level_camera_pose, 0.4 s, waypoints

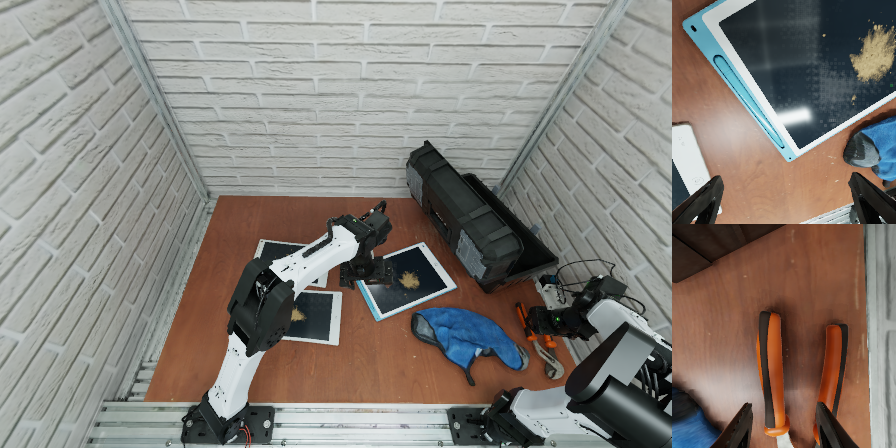R 554 753 275, 7 95 29, 99 -4 -11, 46. L 99 707 364, 26 96 -4, 96 -27 -8, 91. Camera 800, 1 77 64, 100 -1 0
R638688319507595529599496489046 L525677341526596496596473492091

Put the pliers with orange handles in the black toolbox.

R636694318503597526599500489046 L525677341526596496596474492092
